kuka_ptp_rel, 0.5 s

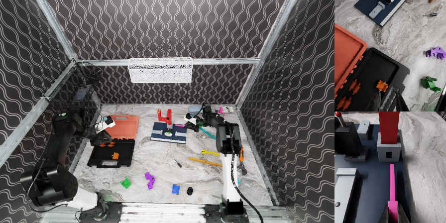R joints 3 143 108 -36 -57 -71, 512 -139 32, 13 85 -52, 99 -13 4, 11. L joints 15 89 85 -81 35 70, 295 287 224, 22 -52 -82, -85 -52 11, 22. Camera -82 -44 870, 66 4 -75, 3 -100 -3

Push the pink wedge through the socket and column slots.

R: PTP_REL {A1 -0.02, A2 0.25, A3 0.44, A4 -0.57, A5 -0.15, A6 -0.43}
R: GRIP(0.0)
L: GRIP(22.4)
